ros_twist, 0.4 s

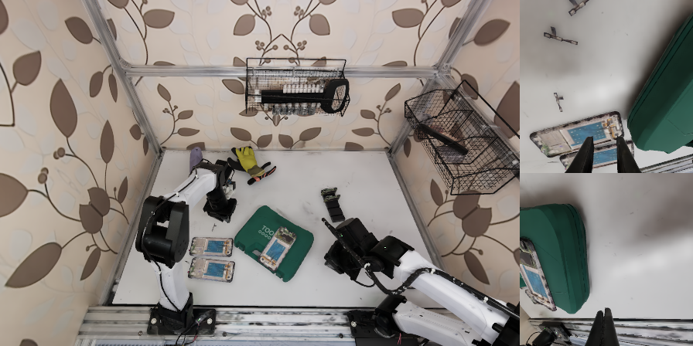R 155 -148 97, 20 38 -90, -53 -73 -43, 0. L 316 197 86, -8 -13 -99, -25 -96 14, 20. Camera -135 62 899, 63 1 -77, 1 -100 -1

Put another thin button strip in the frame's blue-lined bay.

right_twist: {linear: {x: -0.001, y: -0.001, z: -0.004}, angular: {x: 0.00, y: 0.00, z: 0.00}}
right_gripper: {position: 0.000}
left_twist: {linear: {x: 0.014, y: 0.084, z: -0.130}, angular: {x: 0.18, y: -0.03, z: 0.15}}
left_gripper: {position: 0.023}
